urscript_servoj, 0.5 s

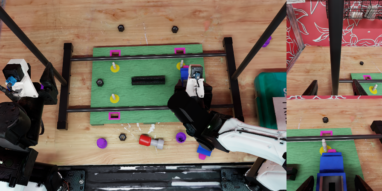R joints 53 85 29 11 45 34, 291 -123 74, 86 -3 -50, -3 -100 0, 62. L joints -10 28 23 -4 -11 -1, 274 286 243, 99 0 -15, 0 -100 1, 49. Camera -7 3 846, 32 3 -95, -1 -100 -3
servoj([0.9240, 1.4762, 0.5040, 0.1973, 0.7774, 0.5996]) # right
rq_move(88) # right
servoj([-0.1796, 0.4907, 0.3990, -0.0629, -0.1870, -0.0223]) # left
rq_move(123) # left

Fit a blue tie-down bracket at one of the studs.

servoj([0.8948, 1.5533, 0.5021, 0.2892, 0.7247, 0.5673]) # right
rq_move(173) # right
rq_move(120) # left
